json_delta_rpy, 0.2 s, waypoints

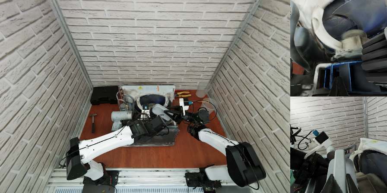R 291 -70 304, 19 97 18, 97 -16 -17, 16. L 267 52 243, 80 4 -59, 4 -100 -2, 0. Camera -95 53 861, 66 0 -75, 2 -100 2

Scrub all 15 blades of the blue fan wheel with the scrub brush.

{"right": {"position": {"x": -3.3, "y": -10.8, "z": -13.4}, "rotation": {"roll": -0.9, "pitch": 2.0, "yaw": -0.7}, "grip": 0.00}, "left": {"position": {"x": -2.9, "y": -5.7, "z": -6.8}, "rotation": {"roll": -0.5, "pitch": 1.5, "yaw": -1.5}}}
